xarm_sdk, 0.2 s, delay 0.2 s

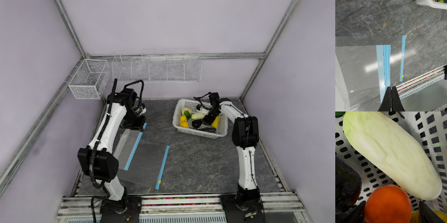R 509 -227 40, 23 11 -97, 79 -60 12, 77. L 304 204 239, 3 -29 -96, -26 -93 27, 3. Camera -116 78 886, 64 -2 -77, -2 -100 0
right.set_servo_cartesian([509.1, -227.2, 39.6, 173.1, -12.8, 54.1])
right.set_gripper_position(678)
left.set_servo_cartesian([303.8, 204.2, 239.1, 164.2, -5.6, -13.9])
left.set_gripper_position(27)

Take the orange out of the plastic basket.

right.set_servo_cartesian([508.8, -223.3, 28.6, 174.0, -12.2, 53.8])
right.set_gripper_position(551)
left.set_servo_cartesian([303.8, 204.2, 238.8, 164.2, -5.6, -13.9])
left.set_gripper_position(0)
